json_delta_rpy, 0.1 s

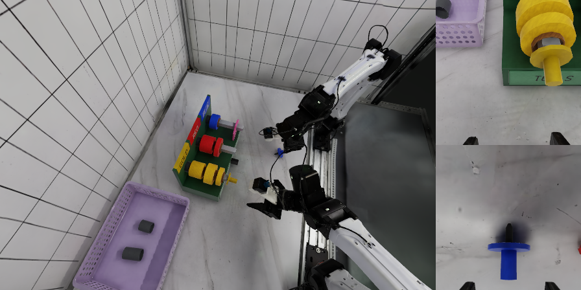R 175 -130 82, 12 4 -99, 24 -97 -1, 53. L 264 139 150, 81 -2 -59, -2 -100 0, 49. Camera 317 346 798, 15 -48 -86, -96 -28 -1

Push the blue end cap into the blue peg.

{"right": {"position": {"x": 0.8, "y": 0.7, "z": -0.4}, "rotation": {"roll": 0.0, "pitch": -0.2, "yaw": 0.3}, "grip": 0.56}, "left": {"grip": 0.54}}
